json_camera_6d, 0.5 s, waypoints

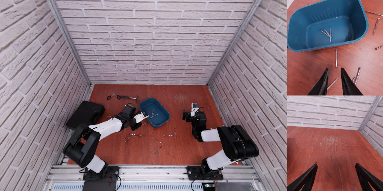R 353 117 934, 8 -49 87, 100 -1 -10, 89. L -29 192 891, 47 22 86, 44 78 -44, 27. Camera 882, 1 -64 -77
{"right": {"position": [0.353, 0.117, 0.934], "rotation": [-0.060, -0.873, -0.485, 0.995, -0.015, -0.097], "gripper": 0.089}, "left": {"position": [-0.029, 0.192, 0.891], "rotation": [0.769, -0.581, -0.268, 0.437, 0.783, -0.442], "gripper": 0.027}}

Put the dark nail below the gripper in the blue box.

{"right": {"position": [0.353, 0.117, 0.934], "rotation": [-0.060, -0.872, -0.485, 0.995, -0.014, -0.097], "gripper": 0.089}, "left": {"position": [-0.026, 0.197, 0.899], "rotation": [0.765, -0.583, -0.272, 0.428, 0.777, -0.462], "gripper": 0.028}}
